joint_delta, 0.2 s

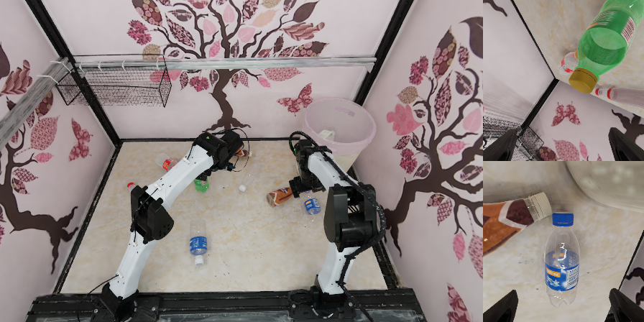R joints 3 108 85 -64 15 -5, 362 -329 107, 6 -26 -97, 13 -96 26, 89. L joints -39 136 140 -87 -50 57, 445 106 217, 55 55 -63, -82 23 -52, 89. Camera -115 -58 887, 63 -1 -77, -2 -100 -1

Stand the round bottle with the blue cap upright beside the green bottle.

R503502504473508504501 L533476495540497393501
